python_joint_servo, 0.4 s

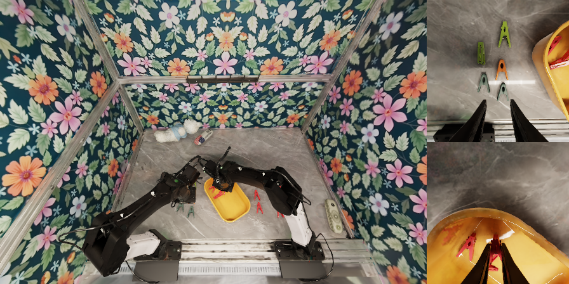R joints 52 123 90 -52 12 72, 290 9 37, 21 -6 -98, -35 -94 -2, 19. L joints -35 72 48 -55 -6 -32, 203 190 103, 20 -1 -98, -2 -100 0, 37. Camera -109 54 904, 63 1 -77, 0 -100 -1
right.servo_j([0.908, 2.146, 1.578, -0.912, 0.213, 1.258])
right.gripper.move(0.019)
left.servo_j([-0.609, 1.251, 0.831, -0.962, -0.100, -0.562])
left.gripper.move(0.037)

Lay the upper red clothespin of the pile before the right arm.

right.servo_j([0.907, 1.958, 1.547, -0.910, 0.209, 1.256])
right.gripper.move(0.005)
left.gripper.move(0.038)
